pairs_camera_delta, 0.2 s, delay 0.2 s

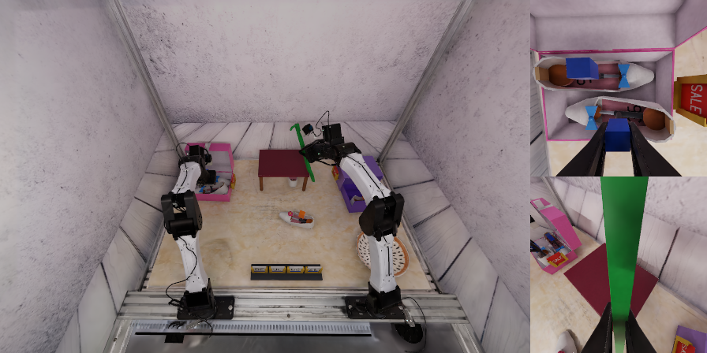R 172 -115 949, -51 -9 86, 77 -50 40, 13. L -273 30 1039, 5 33 94, 100 3 -6, 24. Camera 902, -2 -65 -76

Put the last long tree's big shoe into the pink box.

R: position x=+0 y=+0 z=+0 grip=-13 | L: position x=-1 y=-3 z=-1 rotation rx=+2.8 ry=-0.1 rz=+0.0 grip=-24
